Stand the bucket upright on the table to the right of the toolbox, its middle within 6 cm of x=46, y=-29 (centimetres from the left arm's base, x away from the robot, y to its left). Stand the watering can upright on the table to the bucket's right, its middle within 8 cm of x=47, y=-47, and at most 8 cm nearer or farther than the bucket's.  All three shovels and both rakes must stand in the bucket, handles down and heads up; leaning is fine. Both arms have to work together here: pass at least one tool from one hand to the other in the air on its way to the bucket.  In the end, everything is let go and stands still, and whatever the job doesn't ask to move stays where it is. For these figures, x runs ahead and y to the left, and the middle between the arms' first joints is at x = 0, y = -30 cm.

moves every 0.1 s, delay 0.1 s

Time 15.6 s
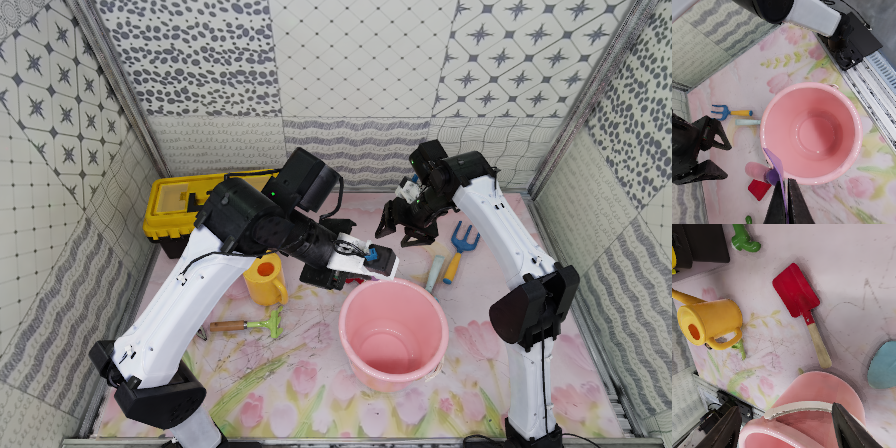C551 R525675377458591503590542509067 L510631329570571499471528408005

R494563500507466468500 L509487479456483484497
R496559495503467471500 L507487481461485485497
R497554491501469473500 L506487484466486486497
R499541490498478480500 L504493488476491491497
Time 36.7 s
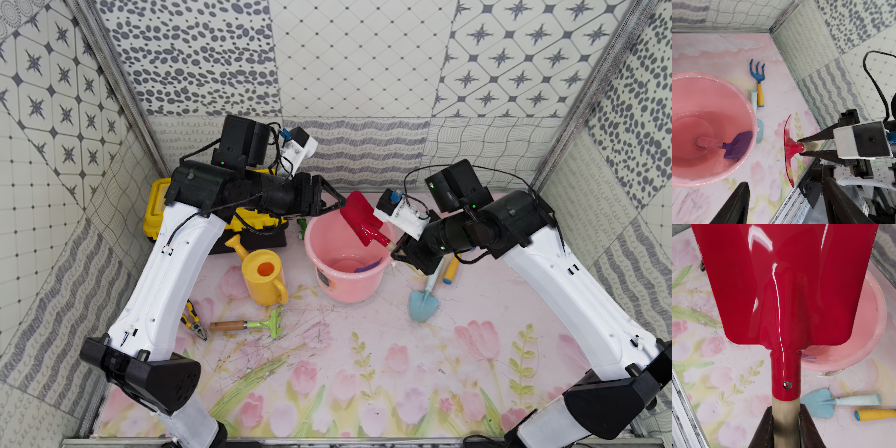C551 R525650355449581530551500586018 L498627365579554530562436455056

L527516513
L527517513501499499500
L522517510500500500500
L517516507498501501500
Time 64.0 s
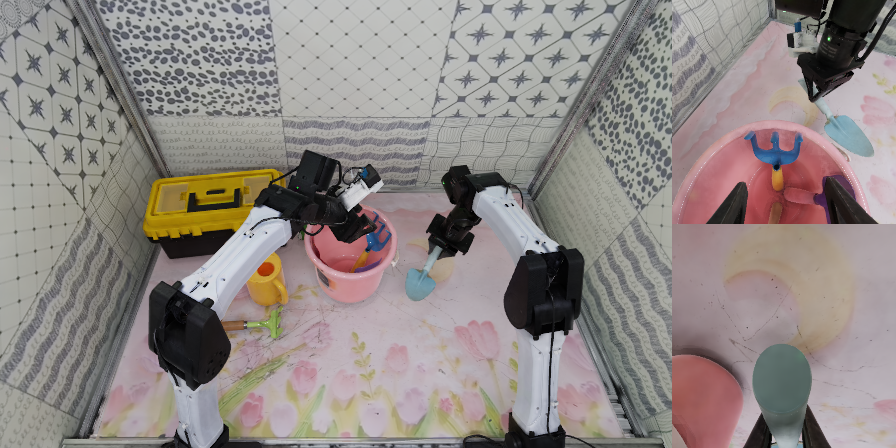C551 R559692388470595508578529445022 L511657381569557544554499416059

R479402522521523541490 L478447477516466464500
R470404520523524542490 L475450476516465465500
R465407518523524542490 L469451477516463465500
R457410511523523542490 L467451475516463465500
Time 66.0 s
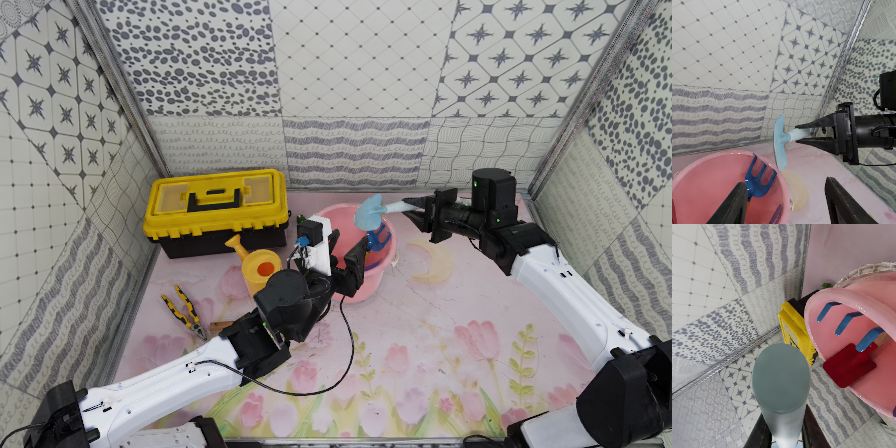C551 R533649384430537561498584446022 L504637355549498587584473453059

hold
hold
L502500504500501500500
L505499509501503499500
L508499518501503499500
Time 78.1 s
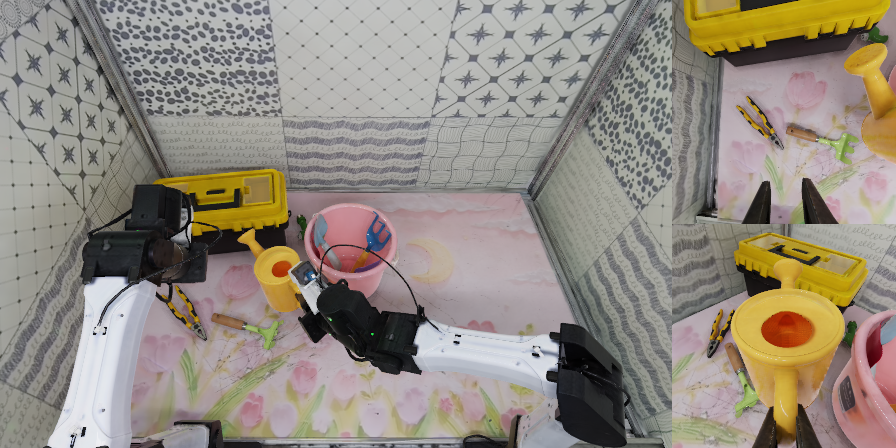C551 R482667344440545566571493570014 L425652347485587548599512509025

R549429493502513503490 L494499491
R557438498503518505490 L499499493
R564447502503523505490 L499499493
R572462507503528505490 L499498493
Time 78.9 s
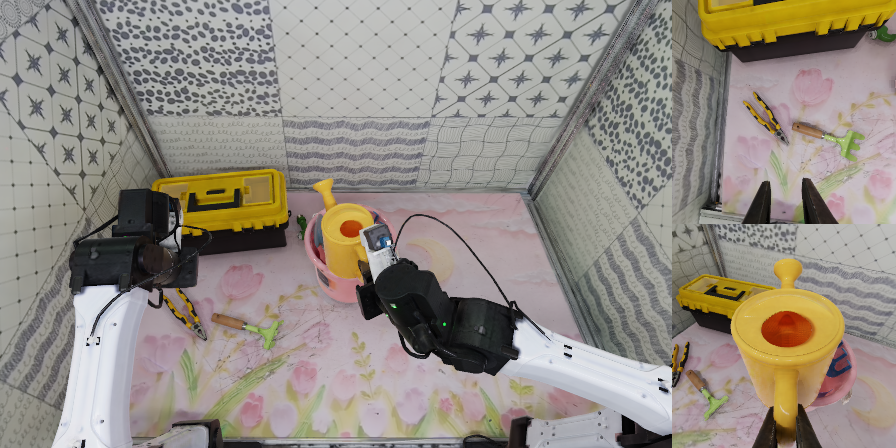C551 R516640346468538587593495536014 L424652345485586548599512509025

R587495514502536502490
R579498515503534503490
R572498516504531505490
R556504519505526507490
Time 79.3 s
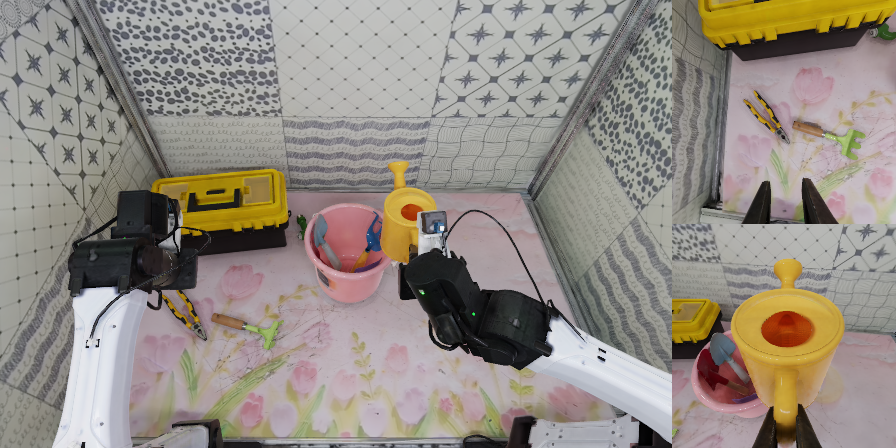C551 R537639352497536593600497505014 L424652345485587548599513509025

R543509522507521509490
R525523526508515510490
R513531529510511511490
R504538530510508510490
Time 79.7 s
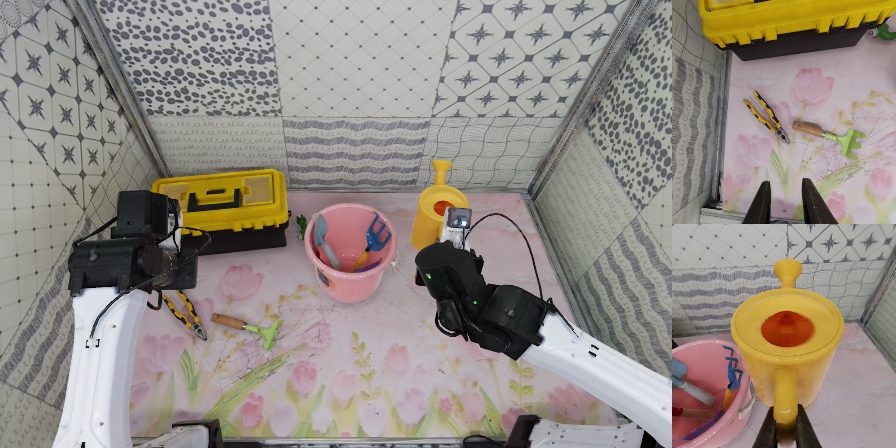C551 R548649360513535593599500487014 L424652345485587548599513509025

R498542532510506509490
R496546533509505508490
R497547533508505507490
R498547530508505507490
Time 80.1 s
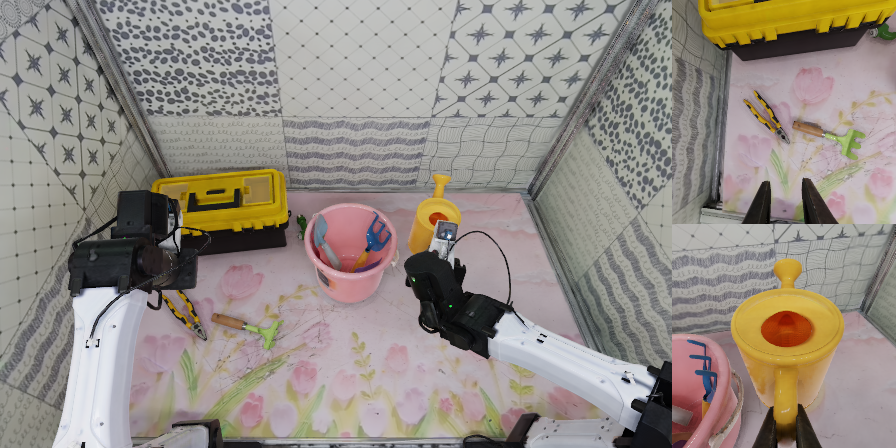C551 R548670370518534592598500480014 L424652345485587548599513509025

R499546527507504506490
R501543518506503505490
R502539512505503503490
R502530505505502503490
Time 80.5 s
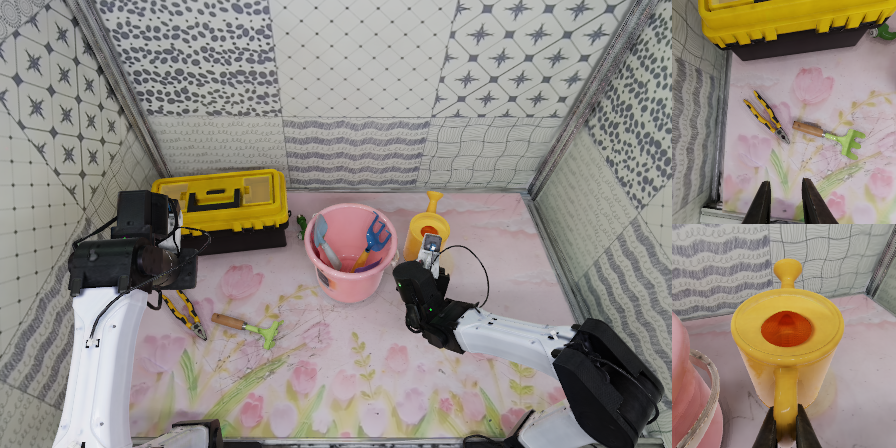C551 R548690376522535591597499477014 L424652345485587548599513509025

R503526501504502502490
R506520497502502501490
R507517496501502499490
R506508497
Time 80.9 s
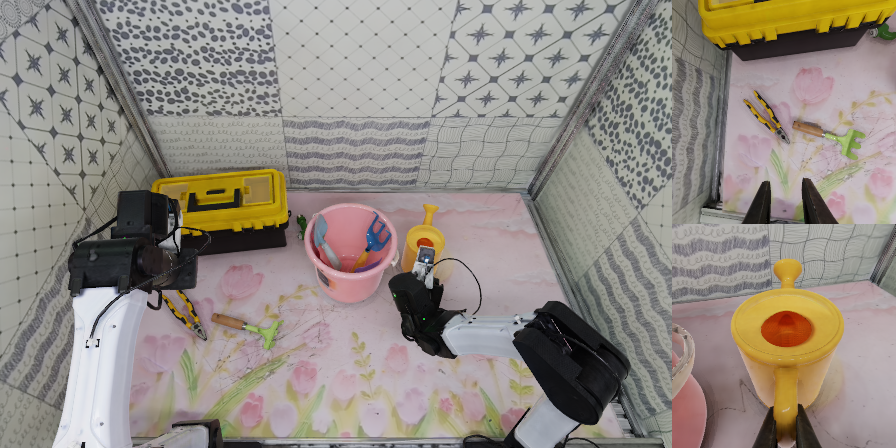C551 R548700376522537590597497477014 L424652345485587548599513509025

R506502498
R505498498502502501490
R506497498503502501490
R506497497
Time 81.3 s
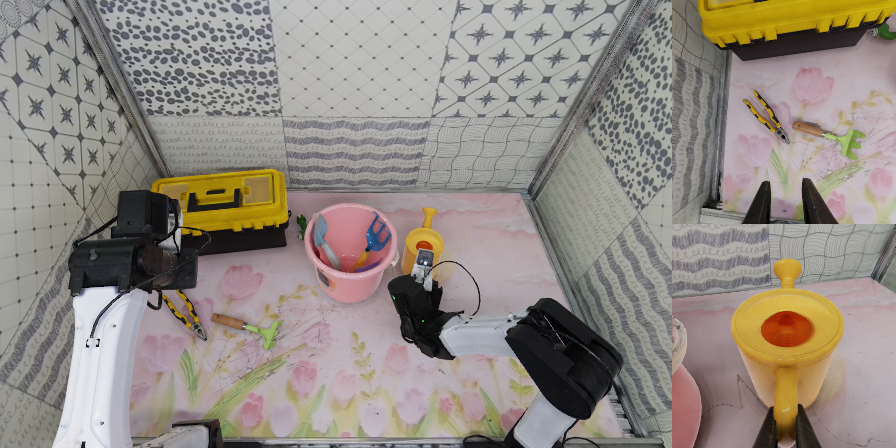C551 R548701376523537590597497477014 L424652345485587547599513509025

R506497497
R505497498
R504495499
R503495500
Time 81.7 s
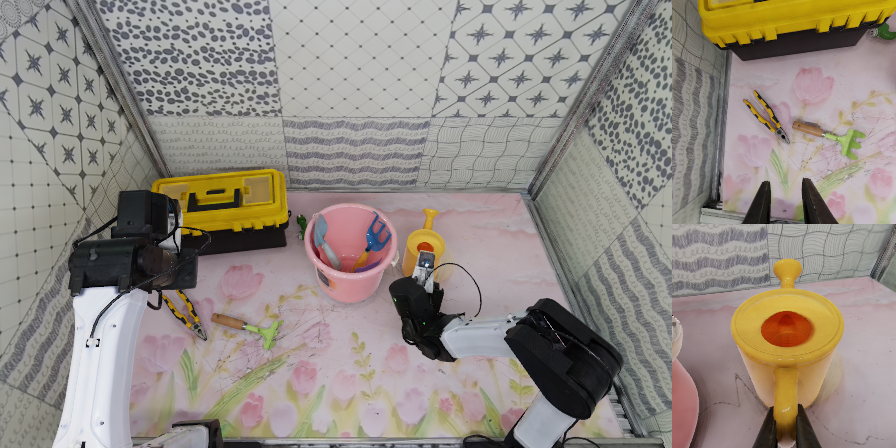C551 R549702376523536590597497477014 L424652345485587547599513509025

R503496500
R502496500
R501497500
R500497500
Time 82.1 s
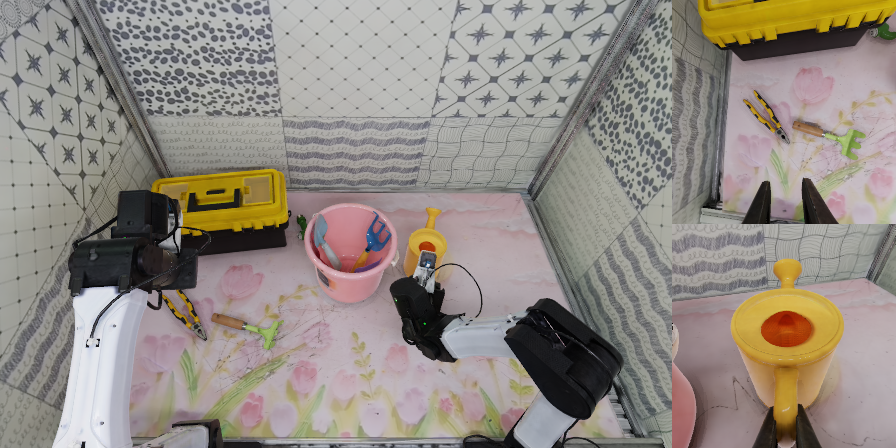C551 R550701376524535591597497475014 L424652345485587547599513509025

R500498500
hold
hold
hold
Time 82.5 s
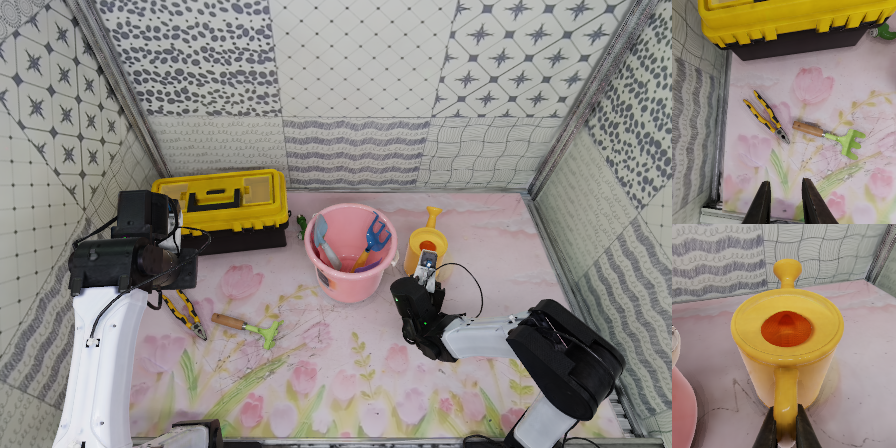C551 R550700376524535591597498475014 L424652345485587547599513509025

hold
R500500500499499500540 L499506501500487495540
R499500500499499500540 L498513502499474491540
R499501499499499500538 L502527504496462486524
R499503499499499500510 L504537506494456484500
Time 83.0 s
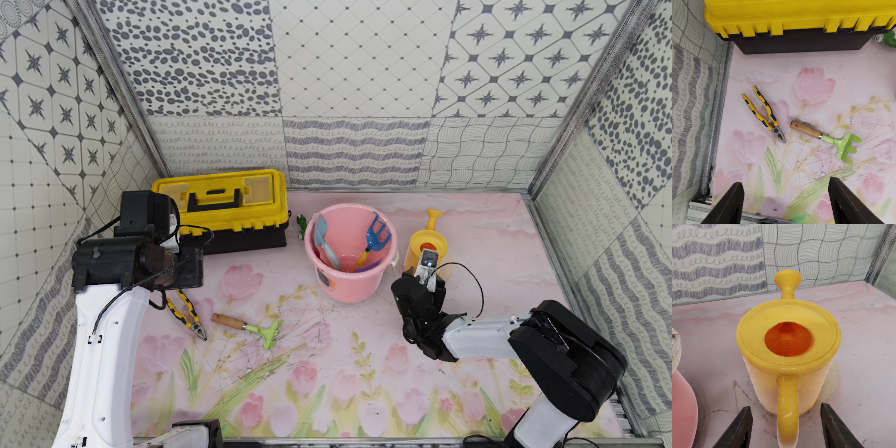C551 R550699376524534591597499475056 L424656345483589543596506526066

R499504499498499499505 L508543506492455483500
R499504499 L509543506492456483500
R502504490497502498500 L510542507492457483500
R505505481496504497500 L512542507492458483500
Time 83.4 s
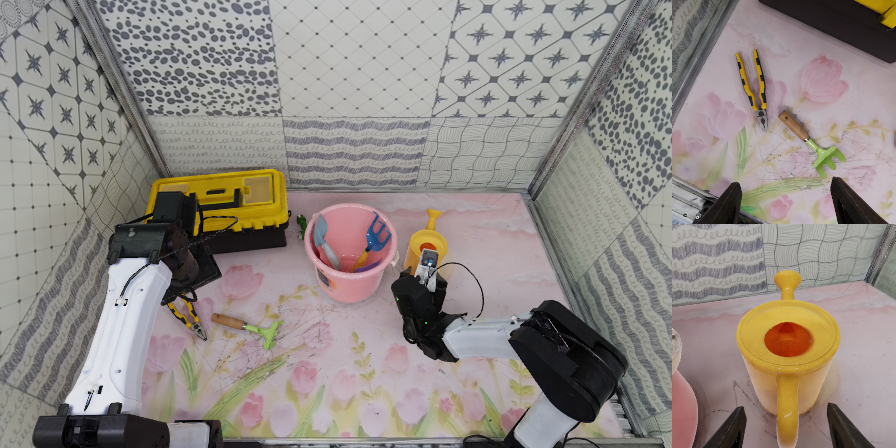C551 R550700376524535591597498475061 L426671348484595525578496562067

R503498469497504497500 L514542507491458483500
R498491460499503498500 L514543507490458482500
R493487467501501500500 L512542509491460483500
R491488478502500502500 L511543512492463484500
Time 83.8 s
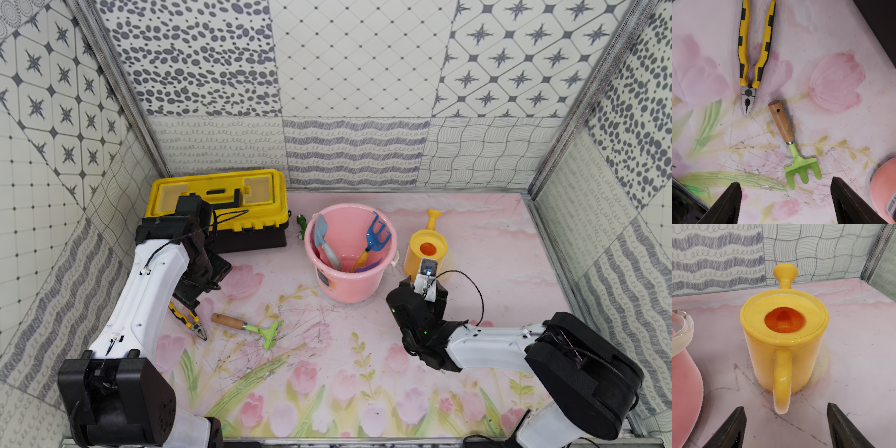C551 R548697366523535591597497476061 L430685352493599511548494587067

R497495489 L505546502491474490500
R501500494 L502549492489485495500
R503501497 L501534489491493498500
R502500498 L501516492495496499500
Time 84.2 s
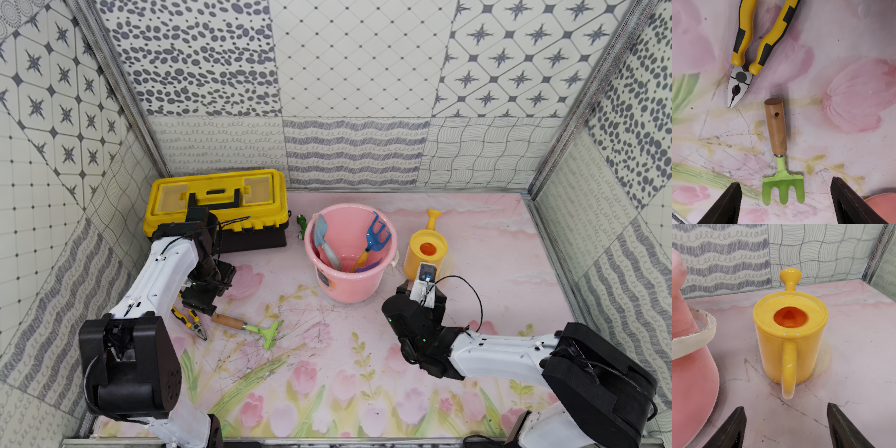C551 R547696364522535591597497477061 L431700352500600501530499596067

R502500498 L500502497498498500500
R502500498 L500500495
R501500498 L500500493497498500500
L500499492497498500500
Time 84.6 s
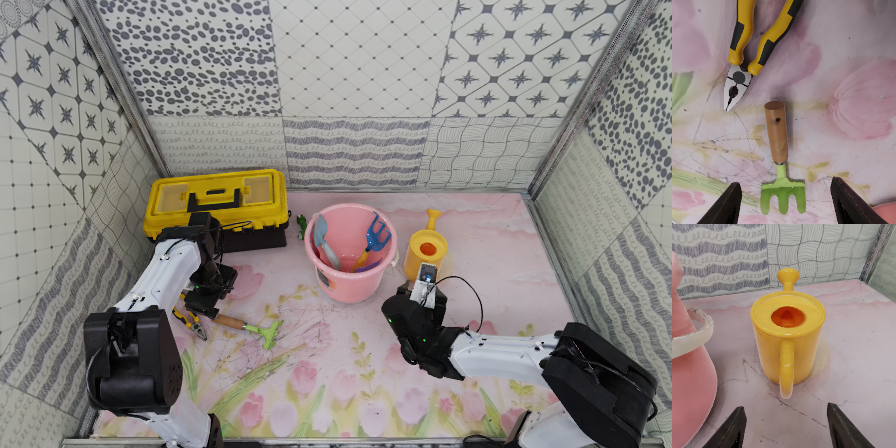C551 R547695364524535591597498476061 L431701353500600502529498596067

L500500492497499500500
L500500493497499500500
L500500494
L500499496
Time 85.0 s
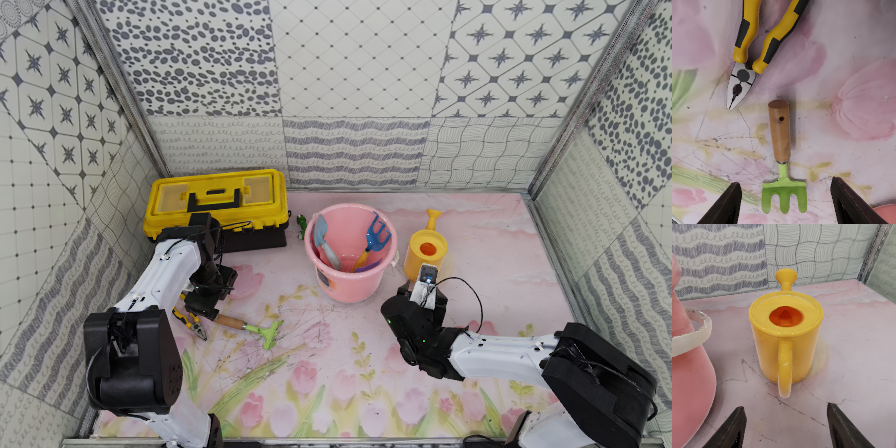C551 R547695363524535591597498475061 L431701352500600500527500596067

L500499497
hold
hold
hold
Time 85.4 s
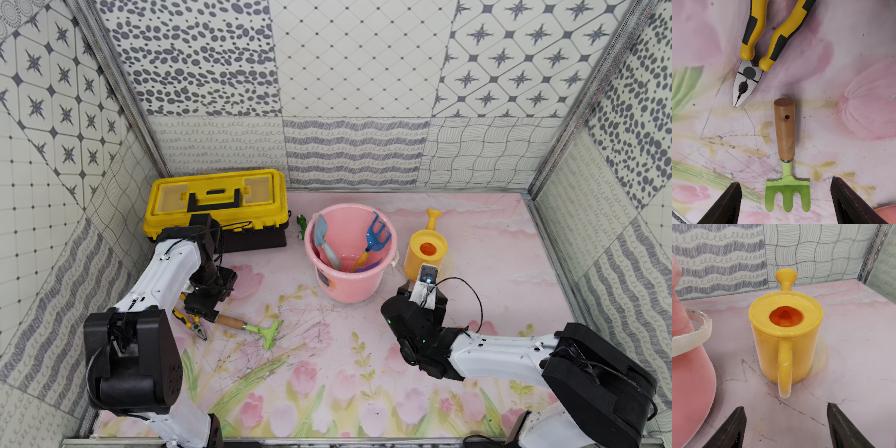C551 R547695363524535591597498475061 L431701351500600499527501596067

hold
L500509509504499500500
L500518517509497500500
L502534517509496500500
L503543516508496500500
L503543511505498500500
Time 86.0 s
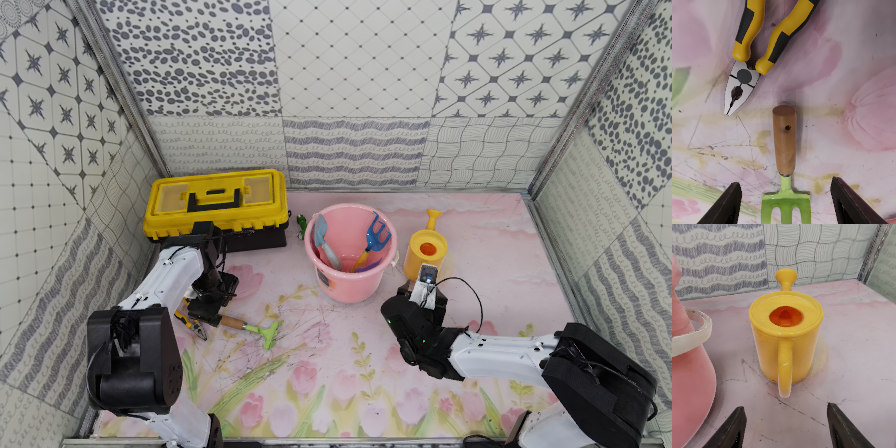C551 R547695363524535591597498475061 L431710351500600501524499597067

L503540508502500500500
L502531504500501500500
L502523500498501500500
L502514502
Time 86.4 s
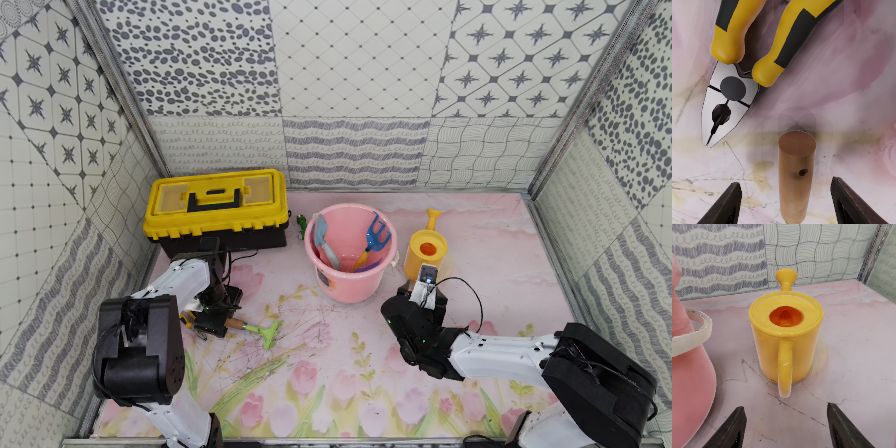C551 R547695363524535591597498475061 L432720349500600499523501597067

L502509503
L502506504
L502505503
L502505503
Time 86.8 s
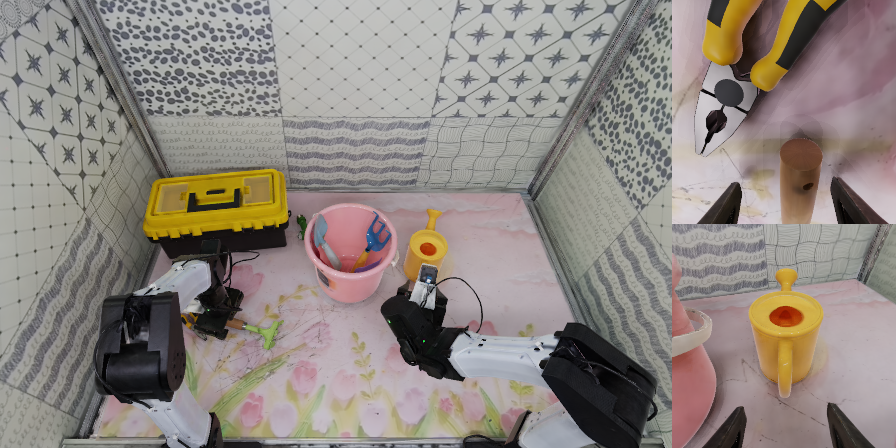C551 R547695363524535591597498475061 L432721349500600499523501597067

L502505502
L502505502
L501503502
hold
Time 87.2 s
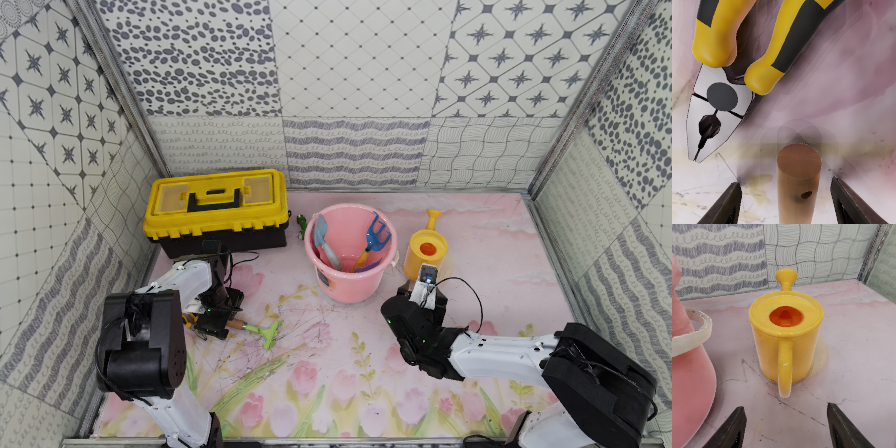C551 R547695363524535591597498475061 L432722350500600499523501597067

hold
hold
hold
R502498491498503507532 L500500500500500500460
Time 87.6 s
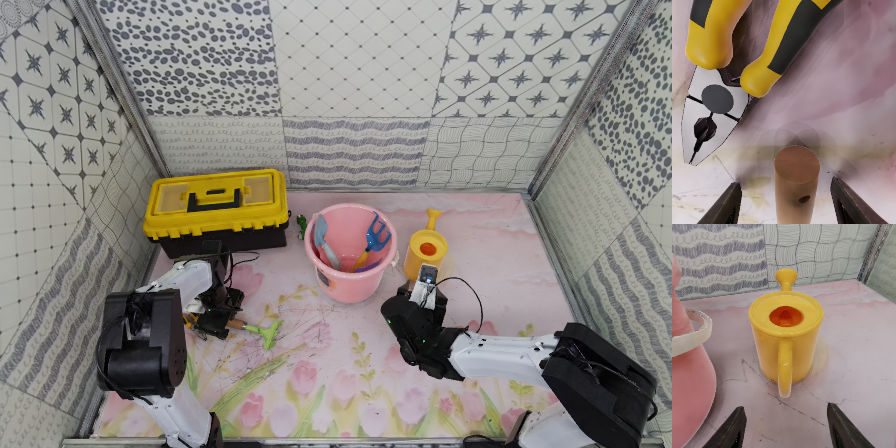C551 R547695363524535591597498475061 L432722350500600499523501597067

R504496482496506514532 L500500500500500500460
R499476473498508526518 L500500500500500500460
R493456470501509536500 L500500500500500500471
R486442471504508542500 L500500499500500500479
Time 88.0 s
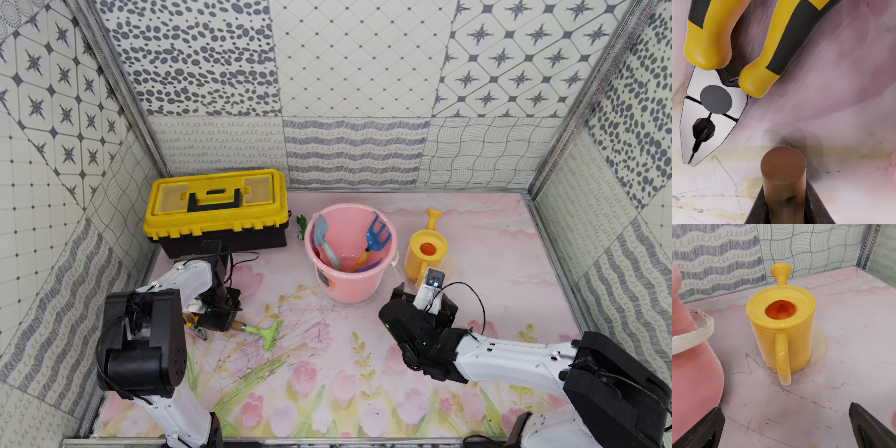C551 R545689357520539590594517471092 L432722350500600499523501597022

R483440473505507544500 L500500499500500500479
R479443477504506543500 L501491491496500500479
R475444481504506543500 L501481483493500499490
R470441487504505543500 L504463488496498498490
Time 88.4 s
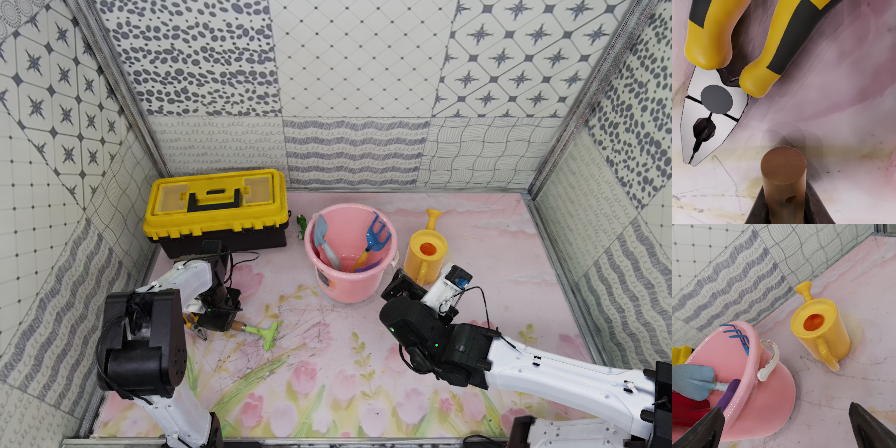C551 R536667350505537593575560472092 L432722348500600496523504597022

R467439491504505544500 L507445500503497497490
R464437496504504543500 L518429521518496495490
R460439499504503542500 L527423533529495493490
R458446503503501537500 L536421536536495490490
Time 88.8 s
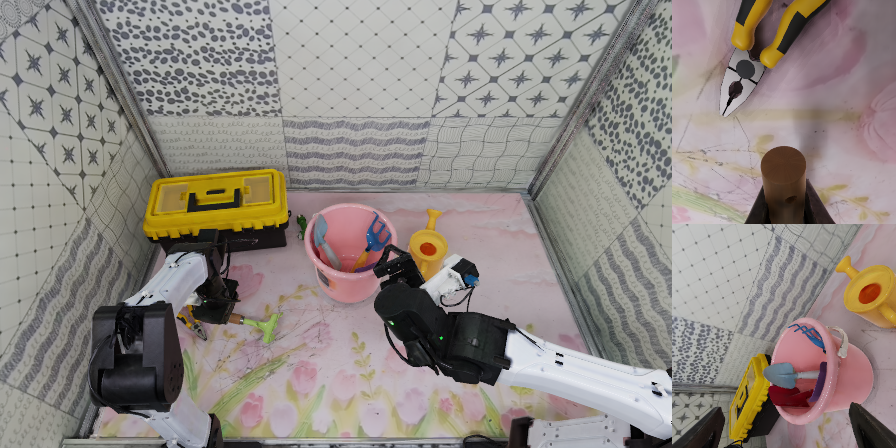C551 R523645348492530595539589475092 L435706352502600507521493597022

R457448506503499534500 L540419539540495489490
R470469516502500521500 L540415541543495489490
R484489524501501509500 L541410545546495488490
R494502520 L540405546548495488490
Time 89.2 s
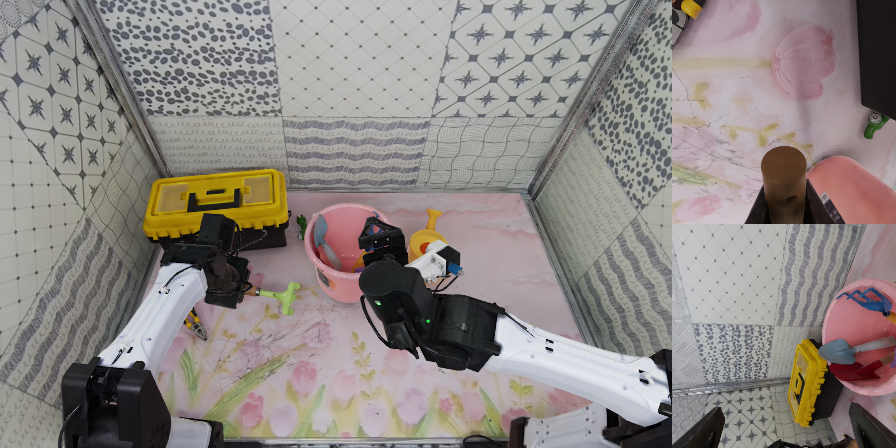C551 R513633351485524596516596478092 L448685360510591541518458589022

R498503514 L538400546549494487490
R497498505 L540394545551494485490
R497496503 L541387543553495482490
R498497503 L545389537553497476490
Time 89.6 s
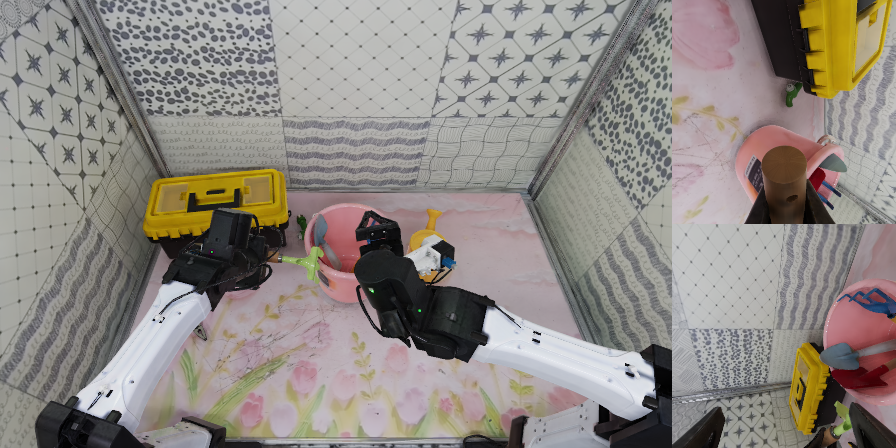C551 R513635354487525596516596477092 L462665370518567572512425566022

R498497503 L547393531552499472490
R498497502 L545416522544501471490
R498497501 L543435515536503472490
R499498501 L531459509524503481490
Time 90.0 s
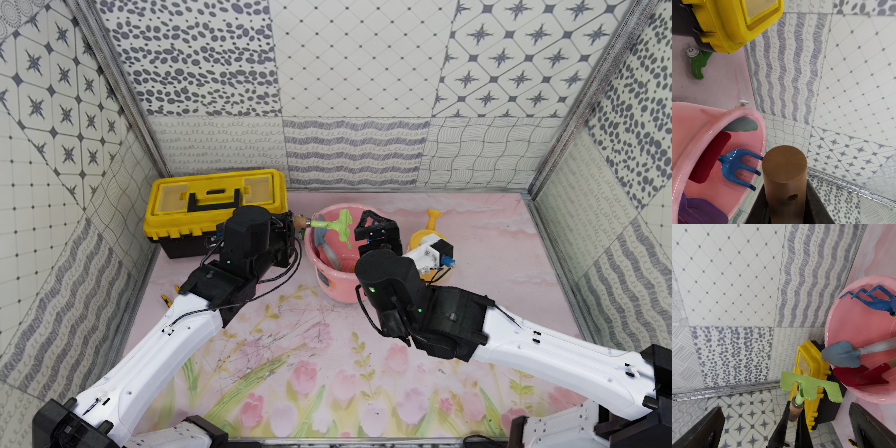C551 R512634354486525596516596478092 L478649376531533589496407536022

L522478506514502489490
L511481504510501493490
L505478503509500494490
L501475502510499494490
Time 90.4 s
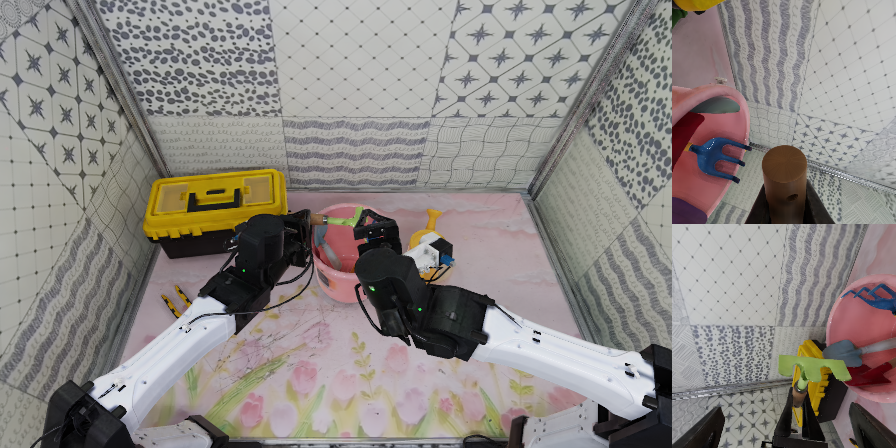C551 R512634355485524596516596478092 L483650377534528590492406532022

L501474502510499494490
L501475502509500494490
L501475502509500494490
L501476501508500495490
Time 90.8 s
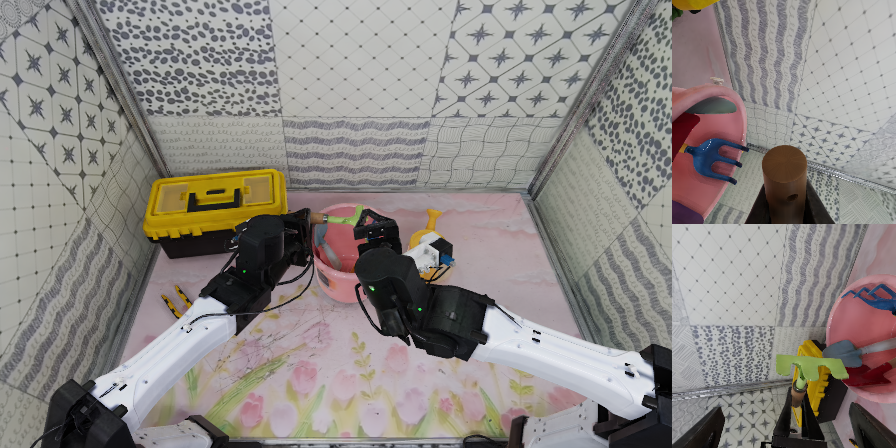C551 R512634355486524596516596478092 L483649378534525591491405529022

L501480500507500496490
L500485500505500497490
L499489499503500498490
L499493499
